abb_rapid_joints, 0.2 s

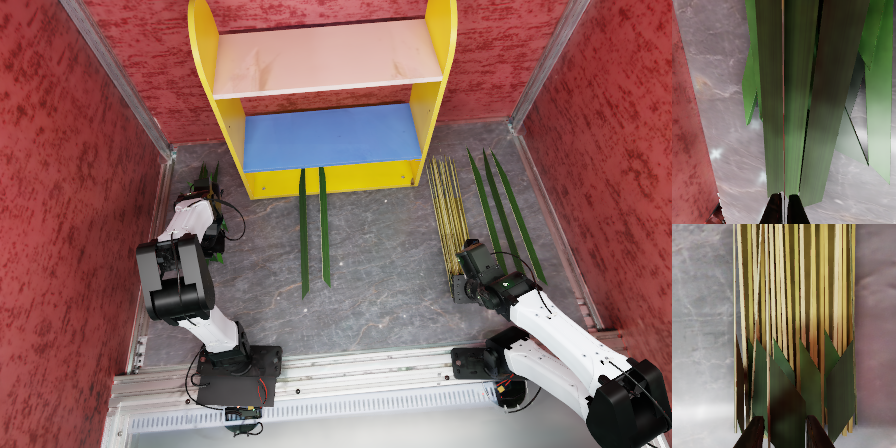R joints 27 51 25 -43 10 23, 179 -252 43, 39 -2 -92, 2 -100 3, 21. L joints 13 94 59 -55 -26 4, 254 437 61, -9 43 -90, 12 -89 -44, 2. Camera -150 47 968, 48 3 -88, 1 -100 -2
T_ROB_R: MoveAbsJ [27.1,50.9,24.9,-43.1,10.3,23.2], vmax, fine, tool0;
T_ROB_R: g_MoveTo 20.5;
T_ROB_L: MoveAbsJ [12.6,94.2,59.3,-54.6,-25.8,3.9], vmax, fine, tool0;
T_ROB_L: g_MoveTo 2.0;

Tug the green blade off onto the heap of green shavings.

T_ROB_R: MoveAbsJ [27.1,50.6,25.4,-41.1,9.8,22.7], vmax, fine, tool0;
T_ROB_R: g_MoveTo 0.0;
T_ROB_L: MoveAbsJ [12.4,93.3,58.0,-51.8,-27.0,3.7], vmax, fine, tool0;
T_ROB_L: g_MoveTo 0.0;
